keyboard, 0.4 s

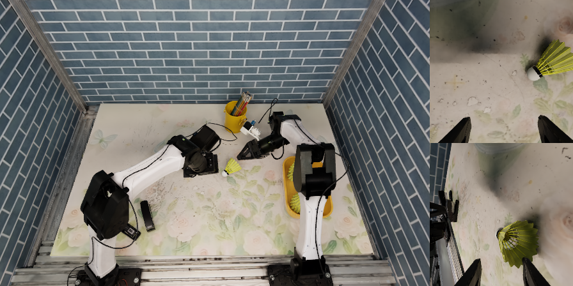R 116 845 520, -79 60 -13, 49 74 46, 43. L -31 816 447, 18 95 26, 98 -20 5, 70. Camera 926, 1 82 57, 100 -1 0

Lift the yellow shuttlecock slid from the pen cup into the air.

R> d37 r24 s19 i10 e3 l5 x1 L> d24 f8 w10 i2 e9 j2 x1
